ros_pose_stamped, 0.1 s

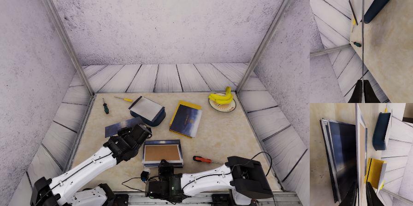R 158 30 94, 85 12 -51, 52 1 86, 13. L 271 219 212, 78 31 -55, -51 -19 -84, 1. Camera -130 58 880, 66 1 -75, 0 -100 -2
right_pose: {position: {x: 0.1584, y: 0.0296, z: 0.0941}, orientation: {x: 0.592, y: 0.637, z: 0.382, w: 0.311}}
right_gripper: {position: 0.0133}
left_pose: {position: {x: 0.2711, y: 0.2187, z: 0.2125}, orientation: {x: -0.725, y: 0.496, z: -0.266, w: 0.396}}
left_gripper: {position: 0.0015}

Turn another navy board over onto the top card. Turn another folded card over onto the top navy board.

right_pose: {position: {x: 0.1655, y: 0.0362, z: 0.0601}, orientation: {x: 0.600, y: 0.637, z: 0.382, w: 0.296}}
right_gripper: {position: 0.0142}
left_gripper: {position: 0.0000}
